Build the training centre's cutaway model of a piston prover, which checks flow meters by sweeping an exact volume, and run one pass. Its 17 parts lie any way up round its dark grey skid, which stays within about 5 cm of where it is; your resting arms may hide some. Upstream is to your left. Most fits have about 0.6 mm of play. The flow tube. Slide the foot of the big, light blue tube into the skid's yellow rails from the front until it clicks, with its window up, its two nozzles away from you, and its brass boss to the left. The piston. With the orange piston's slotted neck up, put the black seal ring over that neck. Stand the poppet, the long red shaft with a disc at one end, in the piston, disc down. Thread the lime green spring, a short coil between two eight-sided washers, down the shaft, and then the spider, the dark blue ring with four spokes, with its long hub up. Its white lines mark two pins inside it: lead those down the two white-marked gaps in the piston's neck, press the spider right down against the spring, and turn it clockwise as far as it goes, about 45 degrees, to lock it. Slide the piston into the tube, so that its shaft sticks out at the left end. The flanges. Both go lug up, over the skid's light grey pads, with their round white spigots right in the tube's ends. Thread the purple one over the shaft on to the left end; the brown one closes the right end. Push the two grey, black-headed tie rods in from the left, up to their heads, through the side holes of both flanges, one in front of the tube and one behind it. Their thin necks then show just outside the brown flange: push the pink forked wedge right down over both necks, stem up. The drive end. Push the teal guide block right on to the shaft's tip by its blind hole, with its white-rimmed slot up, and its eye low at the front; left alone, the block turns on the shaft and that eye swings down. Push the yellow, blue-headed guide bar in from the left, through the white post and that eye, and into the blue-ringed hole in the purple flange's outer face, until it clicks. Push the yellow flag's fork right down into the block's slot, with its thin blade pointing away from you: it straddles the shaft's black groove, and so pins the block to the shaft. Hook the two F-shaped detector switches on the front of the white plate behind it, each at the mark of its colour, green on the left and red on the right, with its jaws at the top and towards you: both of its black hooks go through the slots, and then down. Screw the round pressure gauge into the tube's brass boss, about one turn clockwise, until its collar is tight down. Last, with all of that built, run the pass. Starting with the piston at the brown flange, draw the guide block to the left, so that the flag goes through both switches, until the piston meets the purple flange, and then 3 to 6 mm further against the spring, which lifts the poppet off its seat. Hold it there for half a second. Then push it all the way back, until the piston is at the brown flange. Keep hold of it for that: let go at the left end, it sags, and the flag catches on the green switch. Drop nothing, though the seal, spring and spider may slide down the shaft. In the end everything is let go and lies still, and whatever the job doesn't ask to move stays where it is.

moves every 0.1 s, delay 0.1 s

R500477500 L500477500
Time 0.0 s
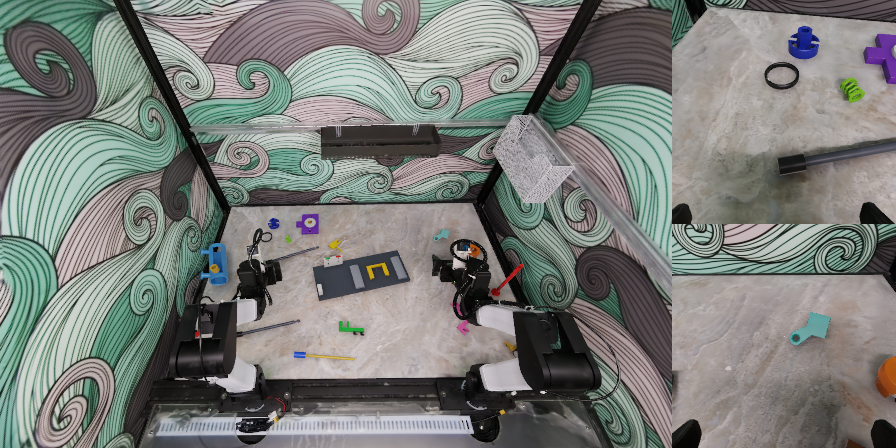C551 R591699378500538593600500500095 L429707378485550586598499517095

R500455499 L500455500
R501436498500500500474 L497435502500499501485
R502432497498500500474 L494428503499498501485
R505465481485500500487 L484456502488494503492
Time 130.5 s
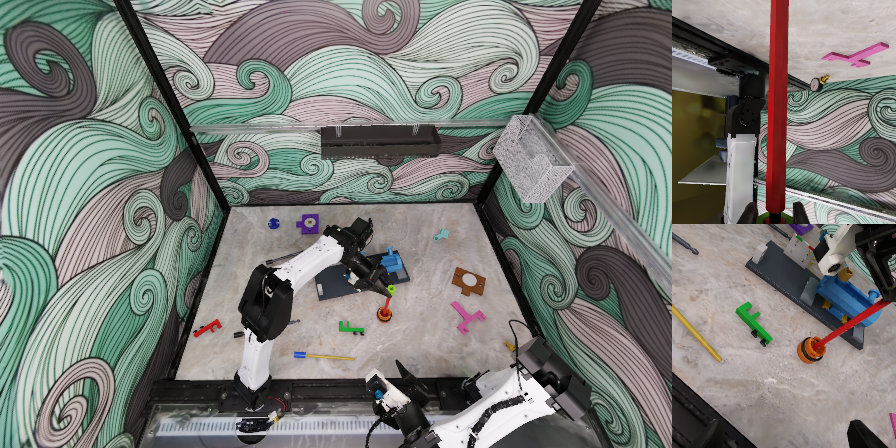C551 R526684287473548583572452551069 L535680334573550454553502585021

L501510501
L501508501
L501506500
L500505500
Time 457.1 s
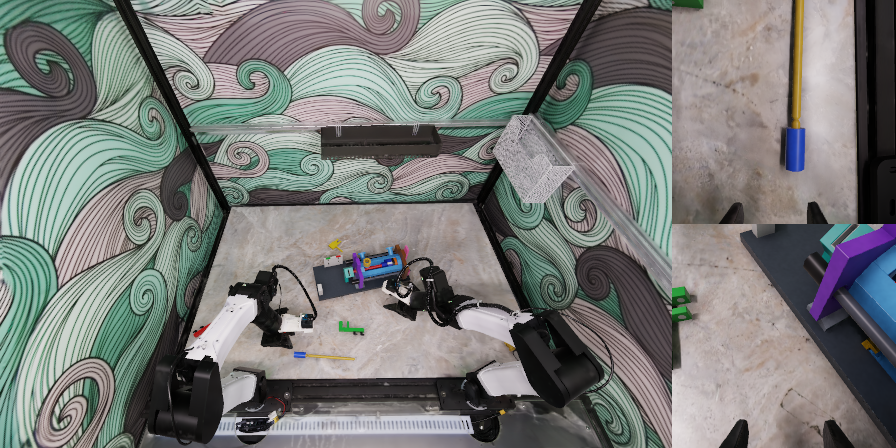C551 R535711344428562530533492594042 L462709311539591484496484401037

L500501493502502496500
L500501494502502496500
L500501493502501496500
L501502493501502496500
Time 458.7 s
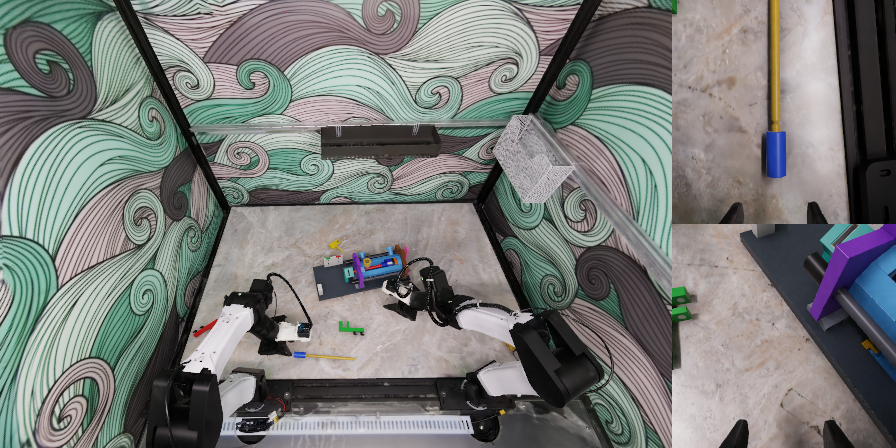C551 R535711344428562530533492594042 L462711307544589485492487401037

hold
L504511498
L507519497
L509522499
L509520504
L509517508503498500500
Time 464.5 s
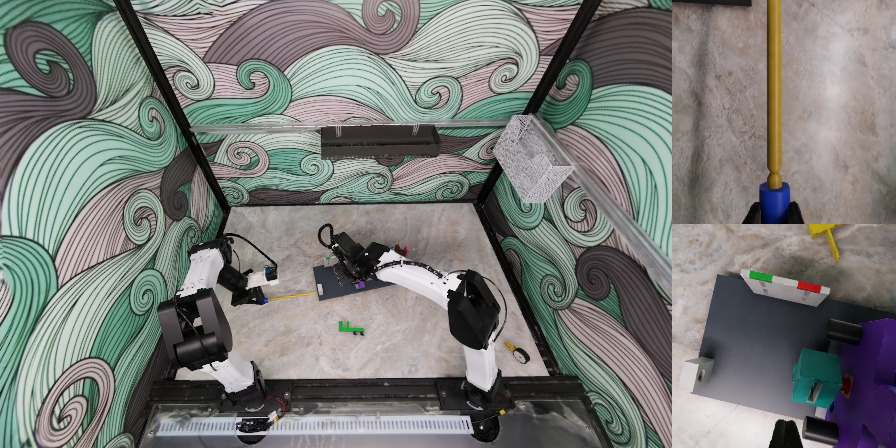C551 R503700364479589540591503541000 L438702340547588491518481403016

R509509504500505497500 L496525517503498496490
R507507502500504497500 L498521514503498496490
R507505502501503497500 L499514511502498496490
R507505502501503497500 L501511509501498495490
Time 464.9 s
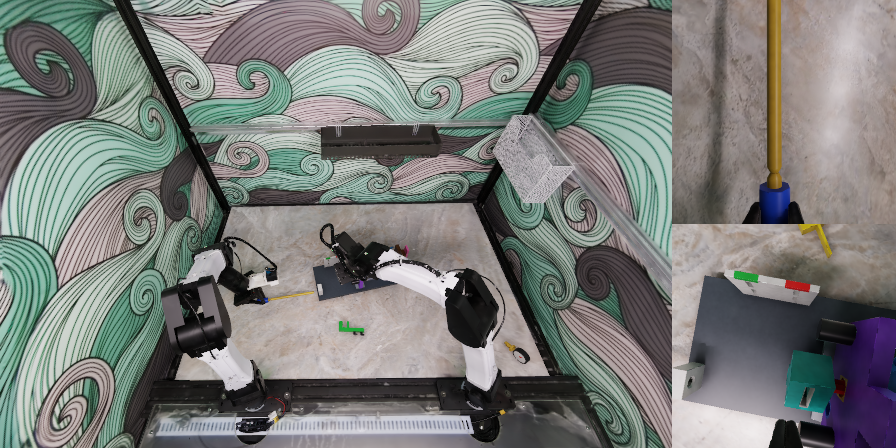C551 R503700364480590540592503540000 L436709344546588493519483403016

R507505502501503497500 L502509508501498495490
R506505501500503497500 L502509506500498495490
R505506500500502497500 L503509505500498495490
R504506499 L503508504500498495490
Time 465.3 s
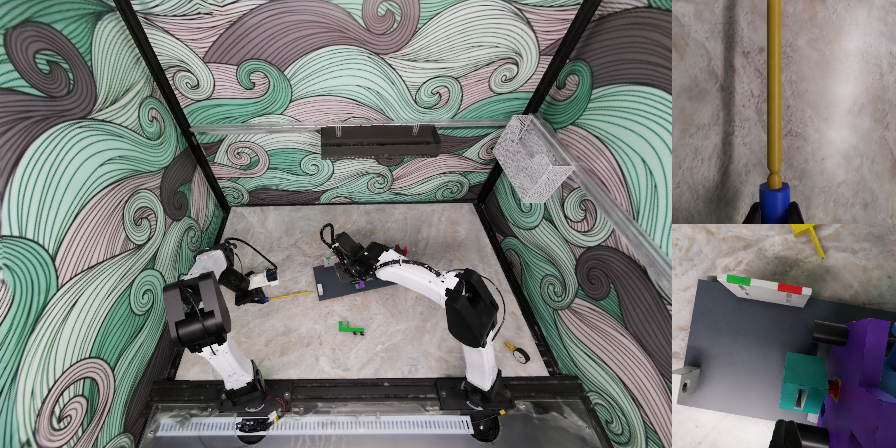C551 R504701365482589541593501537000 L435713346546589494519484403016

R503505499 L503508504500498495490
R502503498 L503508504499498495490
R501502498 L503505504499498495490
R501501498 L504502502499498494490
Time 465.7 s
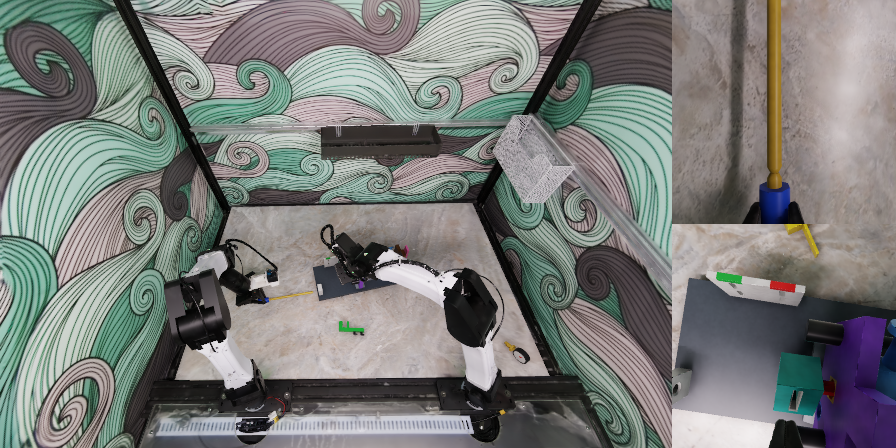C551 R505701365484590541593500537000 L435716347546589495519484403016

L504500501499498495490
L504499501499498495490
L505499501499498495490
L505499500499498494490
L505498501499498495490
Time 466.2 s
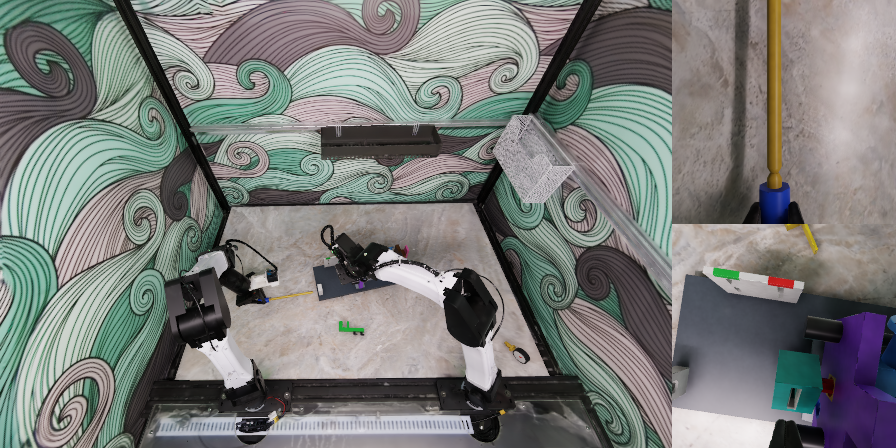C551 R505702365485590541593499537000 L435717347546588495520484403016

L505497501500498495490
L504497501500499496490
L503497500
L502498500
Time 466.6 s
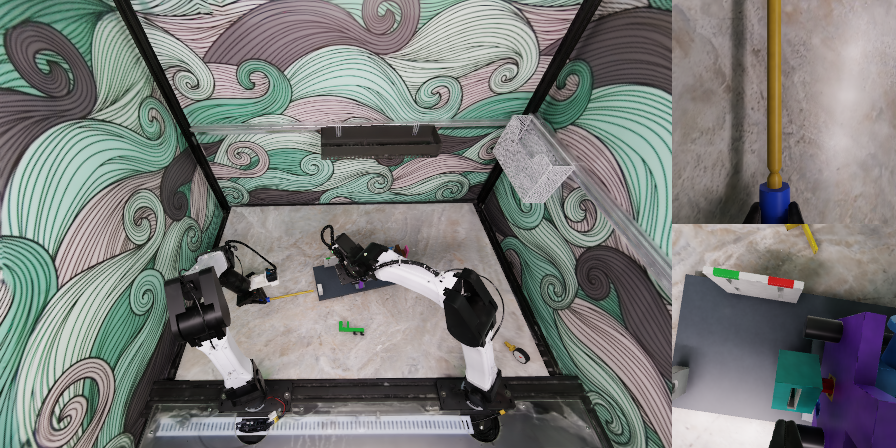C551 R505702365485590541593499537000 L435717347549587495521483404016

L501498499
hold
hold
hold
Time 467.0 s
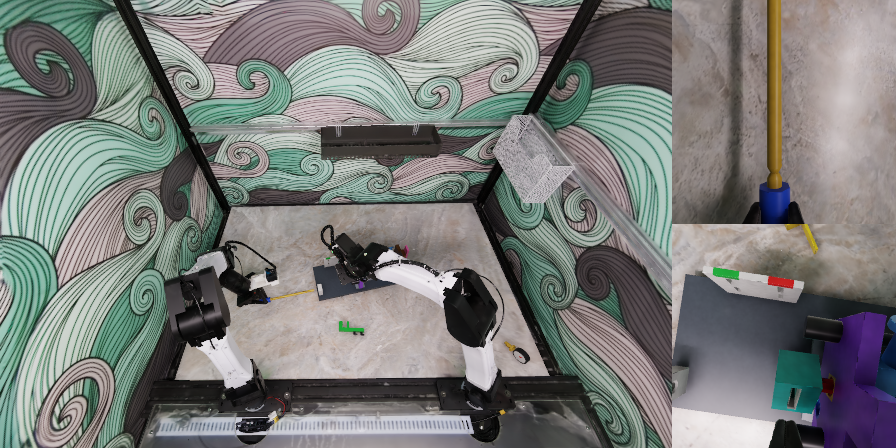C551 R505702365485590541593499537000 L436716347551586495521482404016

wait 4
R499505502 L503500501
R499510505 L506501501500502501490
R498512507 L508501501
R497511510 L508502501
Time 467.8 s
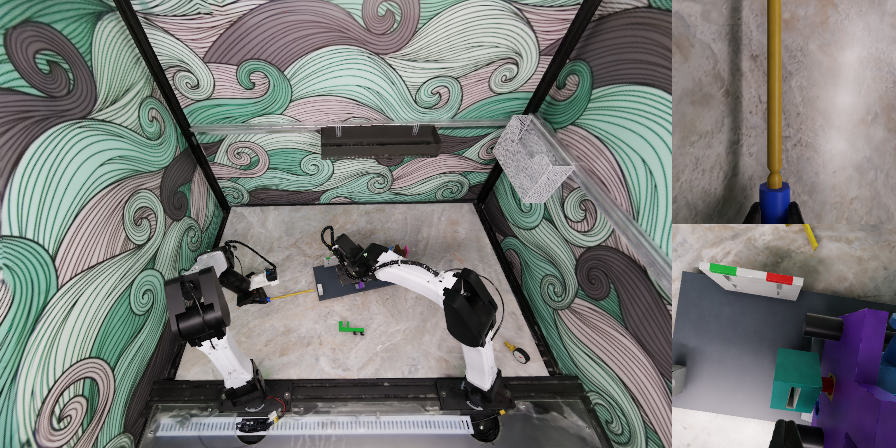C551 R506703365485590541593499537000 L436716347551586495520482404016

R496507513 L507502501
R496504514 L506502501
R495500513 L505502501
R492495514501499503500 L504502501
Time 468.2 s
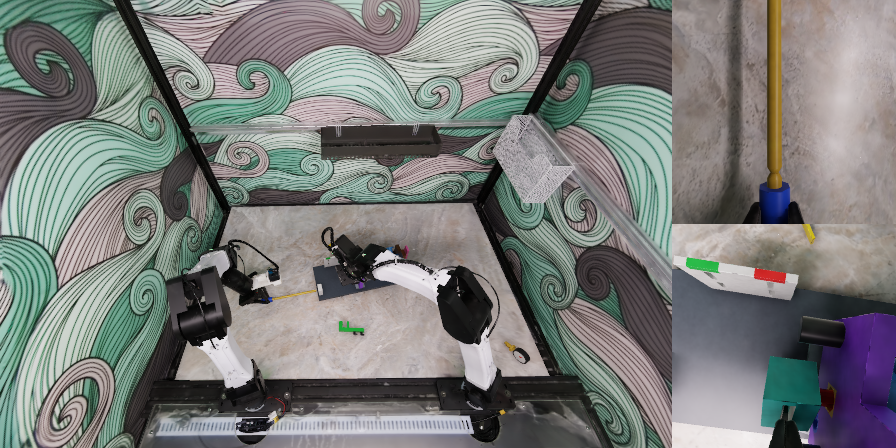C551 R506707366487591539593498536000 L438716347551586494519482404016

R491493515502499503500 L504502502501498501490
R492494513501499503500 L504502502
R493496512 L503502502
R492497511 L503501501
